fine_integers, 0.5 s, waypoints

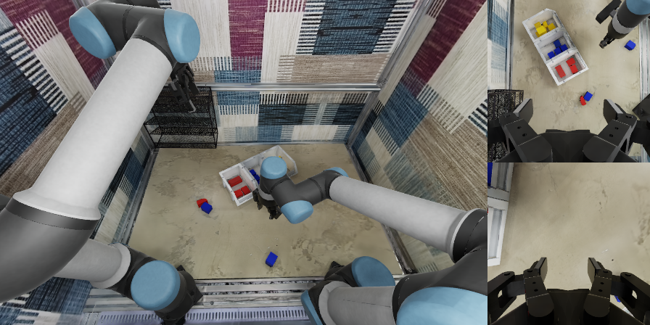R 262 -35 122, 0 0 -100, -72 -69 0, 51. L 440 199 520, 0 -28 -96, -100 0 0, 85. Camera -106 57 884, 63 -1 -77, -2 -100 -1
26167,-3530,12167,28919,-12270,-45,5079,43952,19919,52011,20718,-20674,2911,8494

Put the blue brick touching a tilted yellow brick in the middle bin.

10412,-4965,7589,29847,-9696,-85,5069,43952,19915,52040,20720,-20670,2908,8490
